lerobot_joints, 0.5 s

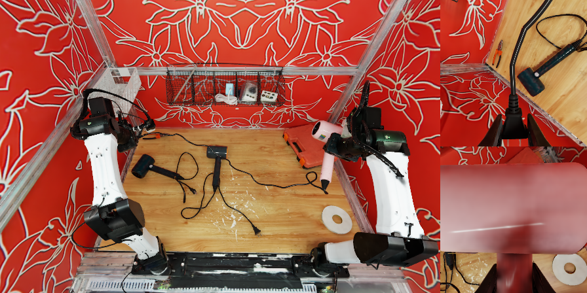R joints -5 80 100 -76 -3 18, 319 -325 328, 58 -1 -81, -32 -92 -22, 33. L joints 21 92 111 -74 12 83, 366 407 327, 60 0 -80, -73 -41 -54, 27. Camera -151 65 889, 65 1 -76, 1 -100 -1
{"right_j1.pos": -4.6, "right_j2.pos": 79.7, "right_j3.pos": 100.5, "right_j4.pos": -75.7, "right_j5.pos": -3.1, "right_j6.pos": 17.8, "right_grip.pos": 35, "left_j1.pos": 21.1, "left_j2.pos": 92.3, "left_j3.pos": 110.9, "left_j4.pos": -73.9, "left_j5.pos": 12.2, "left_j6.pos": 83.0, "left_grip.pos": 28}

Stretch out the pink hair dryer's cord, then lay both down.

{"right_j1.pos": -4.8, "right_j2.pos": 79.3, "right_j3.pos": 100.5, "right_j4.pos": -75.7, "right_j5.pos": -3.1, "right_j6.pos": 17.8, "right_grip.pos": 0, "left_j1.pos": 21.2, "left_j2.pos": 92.1, "left_j3.pos": 110.5, "left_j4.pos": -73.9, "left_j5.pos": 12.5, "left_j6.pos": 83.1, "left_grip.pos": 0}
